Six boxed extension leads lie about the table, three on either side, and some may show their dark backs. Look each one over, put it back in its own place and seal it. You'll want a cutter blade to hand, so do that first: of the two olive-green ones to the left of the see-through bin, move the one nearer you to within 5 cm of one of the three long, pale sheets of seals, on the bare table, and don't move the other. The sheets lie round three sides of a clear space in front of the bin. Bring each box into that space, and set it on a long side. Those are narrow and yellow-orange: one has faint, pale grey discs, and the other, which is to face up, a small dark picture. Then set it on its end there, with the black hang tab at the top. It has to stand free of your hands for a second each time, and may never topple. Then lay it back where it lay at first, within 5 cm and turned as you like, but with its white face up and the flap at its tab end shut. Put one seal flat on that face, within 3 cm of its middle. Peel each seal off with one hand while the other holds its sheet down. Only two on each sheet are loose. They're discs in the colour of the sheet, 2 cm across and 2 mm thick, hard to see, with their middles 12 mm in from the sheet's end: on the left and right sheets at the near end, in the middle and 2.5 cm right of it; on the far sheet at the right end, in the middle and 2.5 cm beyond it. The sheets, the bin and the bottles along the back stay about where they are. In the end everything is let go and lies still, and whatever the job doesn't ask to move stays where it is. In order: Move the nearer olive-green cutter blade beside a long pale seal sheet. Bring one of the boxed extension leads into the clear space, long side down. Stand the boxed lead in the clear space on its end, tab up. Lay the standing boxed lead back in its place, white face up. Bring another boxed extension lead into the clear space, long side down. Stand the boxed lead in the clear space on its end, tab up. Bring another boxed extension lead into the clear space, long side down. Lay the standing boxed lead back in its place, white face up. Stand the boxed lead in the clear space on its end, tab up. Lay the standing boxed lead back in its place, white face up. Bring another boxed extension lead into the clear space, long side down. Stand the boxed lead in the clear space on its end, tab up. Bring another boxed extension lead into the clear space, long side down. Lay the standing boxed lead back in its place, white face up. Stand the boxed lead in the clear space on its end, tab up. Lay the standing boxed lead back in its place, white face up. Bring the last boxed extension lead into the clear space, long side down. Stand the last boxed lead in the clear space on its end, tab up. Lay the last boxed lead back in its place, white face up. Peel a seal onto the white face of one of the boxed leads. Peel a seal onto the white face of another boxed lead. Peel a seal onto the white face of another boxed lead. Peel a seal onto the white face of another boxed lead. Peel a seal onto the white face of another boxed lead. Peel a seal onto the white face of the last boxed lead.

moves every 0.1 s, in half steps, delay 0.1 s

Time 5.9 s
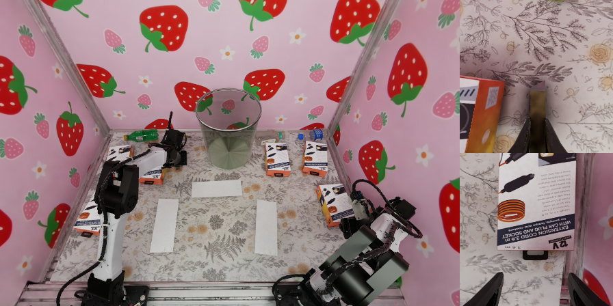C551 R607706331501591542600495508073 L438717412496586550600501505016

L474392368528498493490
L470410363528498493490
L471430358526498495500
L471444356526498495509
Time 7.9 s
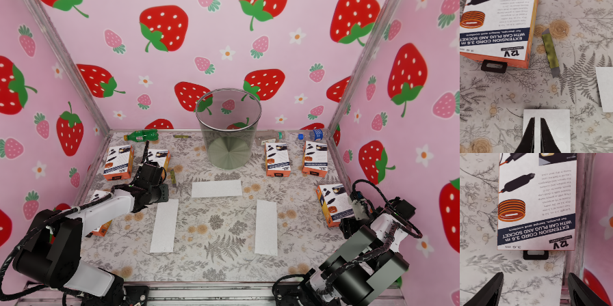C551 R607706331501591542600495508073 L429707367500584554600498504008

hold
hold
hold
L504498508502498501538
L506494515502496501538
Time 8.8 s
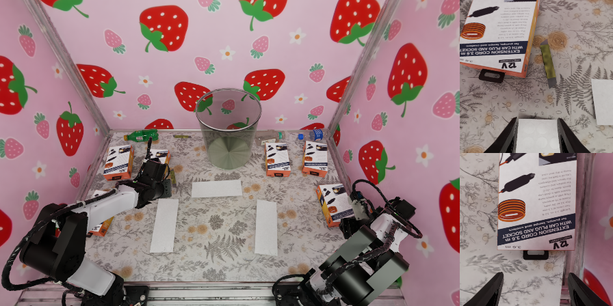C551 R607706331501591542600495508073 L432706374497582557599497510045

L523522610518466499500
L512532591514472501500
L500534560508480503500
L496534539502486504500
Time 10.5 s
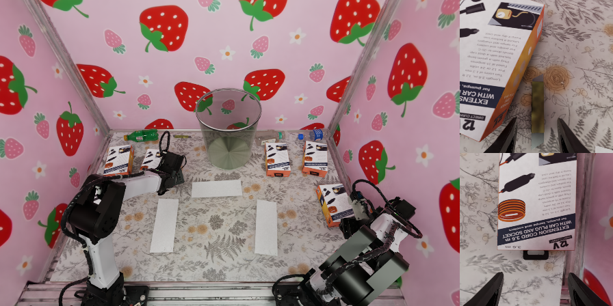C551 R607706331501591542600495508073 L435715392484578560596498527045

hold
hold
L505500504497500498500
L508500506
L508510506492500497500
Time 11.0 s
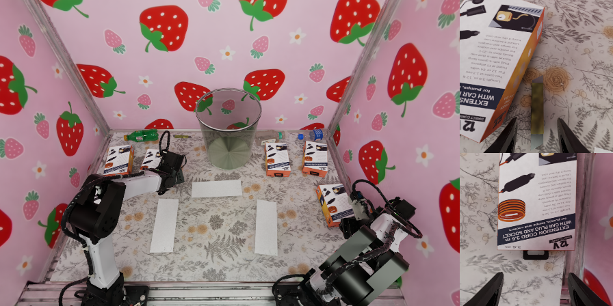C551 R607706331501591542600495508073 L436714393484578561596497528045

L504526498488500499500
L500536490486500499500
L499538484486502499500
L502526484488502499500
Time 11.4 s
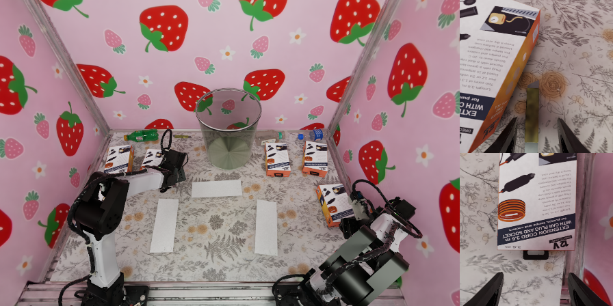C551 R607706331501591542600495508073 L436716394484578560596498529045

L502516487491502498500
L502512487492502497500
L504510488492504497500
L504510488491504498500
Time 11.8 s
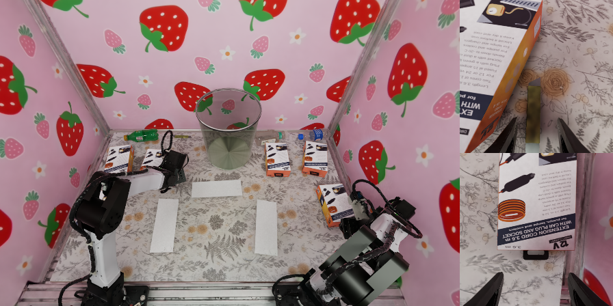C551 R607706331501591542600495508073 L436717394484579559596498529045

L504510488491504498500
L502510491494502498500
L502508494
L501504496
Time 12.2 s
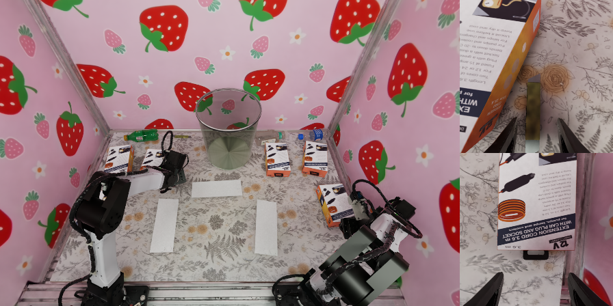C551 R607706331501591542600495508072 L437718393485581557596498528045

L498504496
L497504498
hold
hold
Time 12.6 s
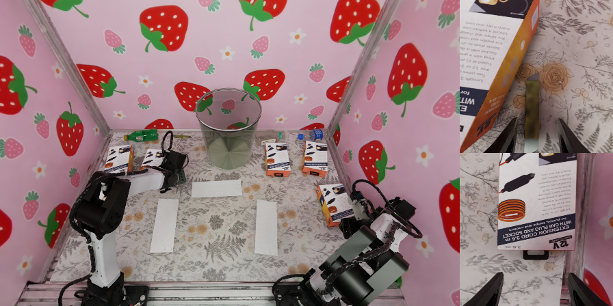C551 R607706331501591542600495508072 L437719393485581557596498528045

hold
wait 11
L500504500499500502500
L500510497
L498522496496500502500
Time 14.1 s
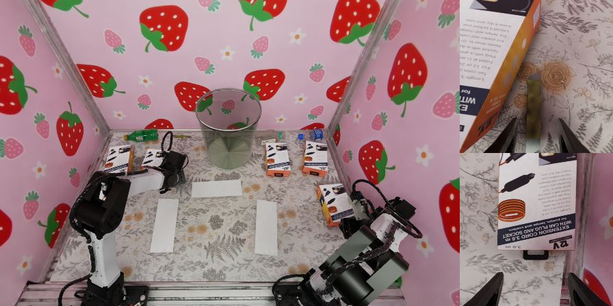C551 R607706331501591542600495508072 L437719392485581556596498528045

L498528493493500502500
L496536492492500504500
L497538490491500506500
L497538488489500504500
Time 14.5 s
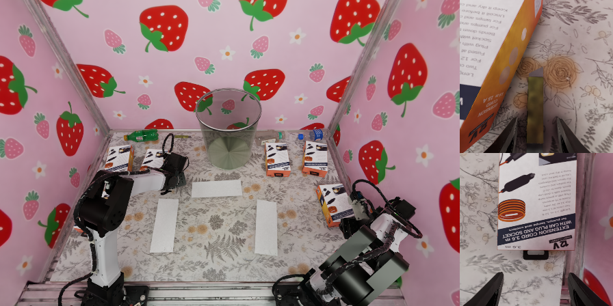C551 R607706331501591542600495508072 L436722392484582555596500528045

L495546484486502505500
L496548479484502505500
L498548476482502504500
L497550470480502503464
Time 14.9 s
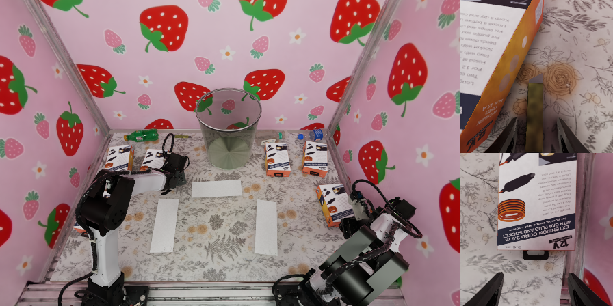C551 R607706331501591542600495508072 L436722394483580557596500529045

L498552469478504503464
L500550467478504503480
L499548464478504503494
L500540467479504502494
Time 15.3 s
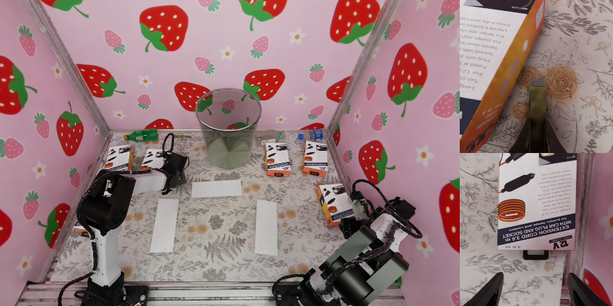C551 R607706331501591542600495508072 L436722395482579558595500530016

L503530470483506500494
L505516474486506499490
L505502476490504497490
L506480482494504495490
L509462484498506493490
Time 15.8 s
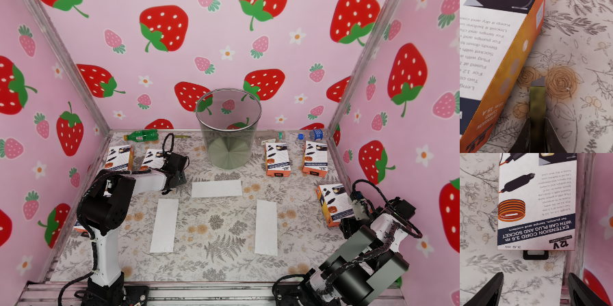C551 R607706331501591542600495508072 L436722395482579558595500530016

L516444472500510493490
L519428462506512492490
L520418427509518494490
L520416400511522496490
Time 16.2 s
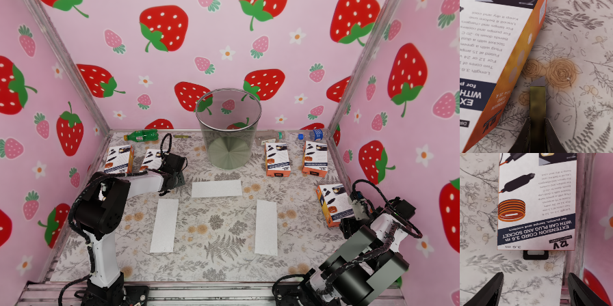C551 R607706331501591542600495508072 L435719390485581557596498528016

L508426366510528497490
L492434357510530497490
L470454350508528496490
L460472350507526498490
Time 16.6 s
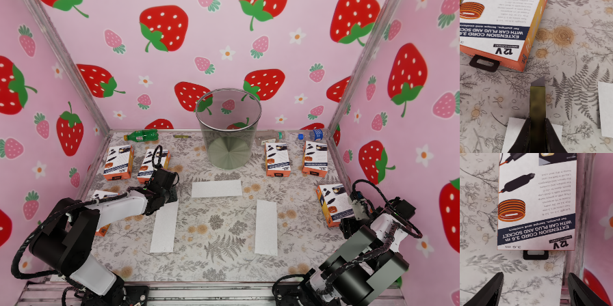C551 R607706331501591542600495508072 L432711367491580560598497518016

L456496355506526499490
L454516355502524501490
L458528376502522501490
L462534394502518501490
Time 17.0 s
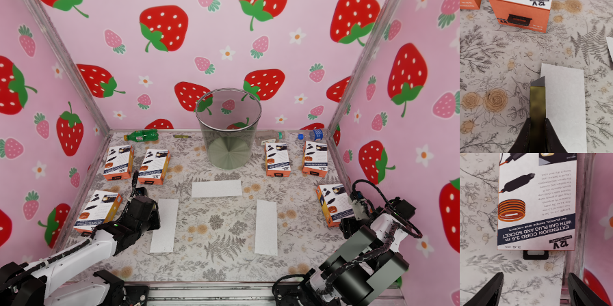C551 R607706331501591542600495508072 L423711343498577564599495509016

L476530425502516501490
L482524447503512500490
L490522467498508503490
L495526476491506506490
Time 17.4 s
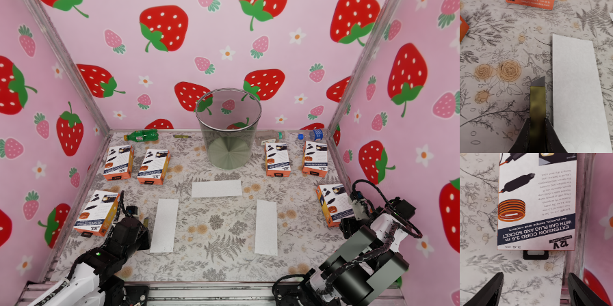C551 R607706331501591542600495508072 L418715331502574567600493504016

L499524482488506506490
L499522484488506506490
L502510491494506505490
L504504495496506502490
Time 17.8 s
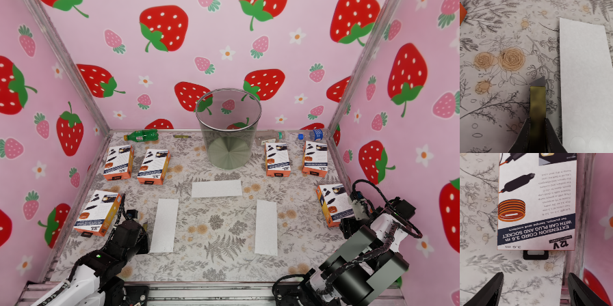C551 R607706331501591542600495508072 L417719329501578563600496504016

L505500496499506502490
L506496499
L506496499
L506496499
